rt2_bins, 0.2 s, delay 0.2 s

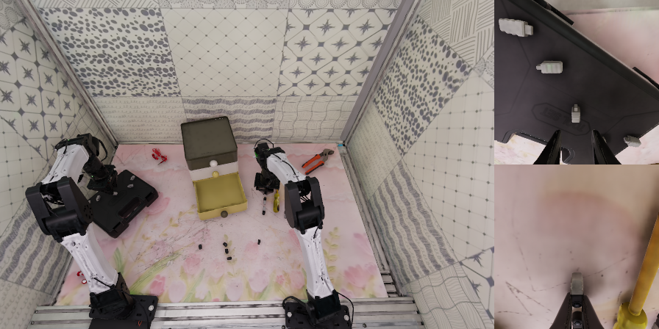R 447 -146 14, 0 1 -100, -11 -99 -1, 11. L 378 457 104, 0 -1 -100, 100 3 0, 31. Camera -91 -79 908, 61 2 -79, 4 -100 1

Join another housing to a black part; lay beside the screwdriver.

0 129 128 128 128 128 128 255 127 128 127 128 129 128 169
